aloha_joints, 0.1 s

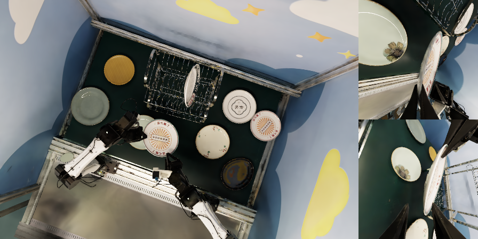R joints 60 51 34 -17 6 -55, 171 -51 185, 51 65 -56, 71 5 71, 45. L joints -26 79 71 -61 31 -57, 233 96 212, 6 -59 -80, 41 -72 56, 5. Camera 292 -72 1457, 7 3 -100, 34 -94 0
[-0.450, 1.381, 1.244, -1.058, 0.537, -1.004, 0.06, 1.053, 0.886, 0.590, -0.296, 0.111, -0.953, 0.47]

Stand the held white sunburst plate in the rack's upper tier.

[-0.450, 1.373, 1.291, -1.030, 0.607, -0.995, 0.00, 1.039, 0.947, 0.587, -0.173, 0.091, -0.946, 0.47]
